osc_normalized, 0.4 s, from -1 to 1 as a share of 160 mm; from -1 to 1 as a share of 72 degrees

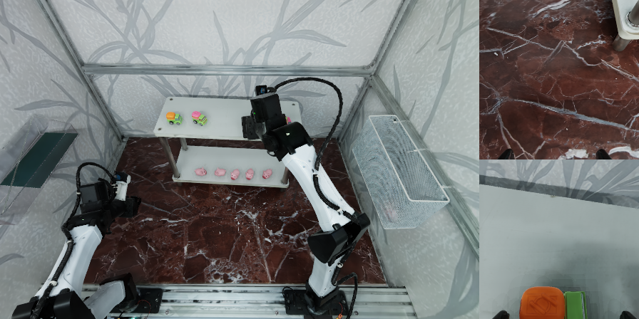R 456 -113 383, 85 11 -52, 14 -99 3, 70. L 298 343 138, 69 -6 -72, -9 -100 0, 52. Camera -110 -52 894, 62 0 -78, 1 -100 0

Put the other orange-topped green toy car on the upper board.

[-0.427, -0.052, 0.160, 0.015, -0.034, 0.005, -0.54, 0.000, 0.000, 0.000, 0.000, 0.000, 0.000, -0.16]
